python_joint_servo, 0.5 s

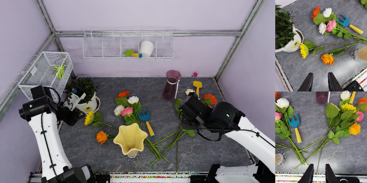R joints 52 72 89 -85 25 46, 202 -160 280, 52 1 -85, 2 -100 0, 23. L joints 29 69 85 -86 33 56, 235 326 282, 50 -34 -80, -55 -83 1, 23. Camera -139 64 889, 64 0 -77, 0 -100 0
right.servo_j([0.911, 1.256, 1.547, -1.490, 0.434, 0.800])
right.gripper.move(0.023)
left.servo_j([0.505, 1.205, 1.478, -1.506, 0.572, 0.986])
left.gripper.move(0.023)

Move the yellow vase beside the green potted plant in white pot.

right.servo_j([0.915, 1.253, 1.549, -1.503, 0.457, 0.805])
right.gripper.move(0.022)
left.servo_j([0.506, 1.208, 1.491, -1.525, 0.592, 0.994])
left.gripper.move(0.022)
